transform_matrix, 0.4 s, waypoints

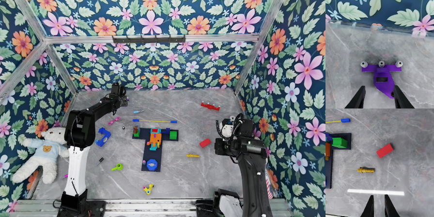R 218 -306 179, 45 18 -87, 0 -98 -20, 16. L 610 216 51, 70 11 -70, 15 -99 0, 42. Camera -119 -67 883, 62 1 -78, 0 -100 -1
right matrix: 0.893 -0.002 0.450 0.218 -0.094 -0.979 0.182 -0.306 0.440 -0.205 -0.874 0.179; gripper: 0.016
left matrix: 0.696 0.149 0.703 0.610 0.103 -0.989 0.108 0.216 0.711 -0.003 -0.703 0.051; gripper: 0.042

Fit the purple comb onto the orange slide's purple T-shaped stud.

right matrix: 0.895 0.000 0.447 0.218 -0.092 -0.978 0.185 -0.306 0.437 -0.207 -0.875 0.179; gripper: 0.015
left matrix: 0.699 0.140 0.702 0.628 0.104 -0.990 0.093 0.214 0.708 0.008 -0.706 0.043; gripper: 0.041
